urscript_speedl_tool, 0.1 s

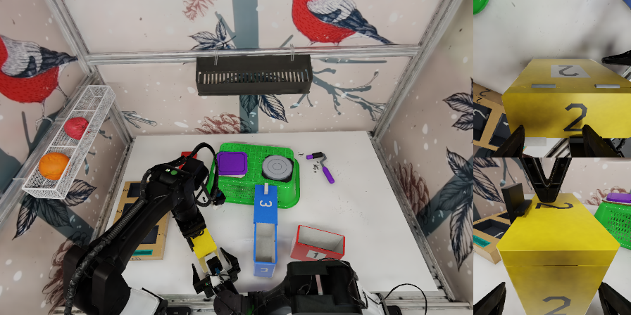R -106 812 260, -50 16 85, 86 1 51, 90. L -153 730 332, 1 100 0, 51 0 -86, 57. Camera 894, -2 78 63, 100 3 0

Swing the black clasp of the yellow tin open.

speedl(in_tool([0.002, -0.003, 0.002, 0.00, 0.00, 0.00]), a=5) # right
rq_move(0) # right
speedl(in_tool([0.000, 0.000, 0.000, 0.00, 0.00, 0.00]), a=5) # left
rq_move(98) # left
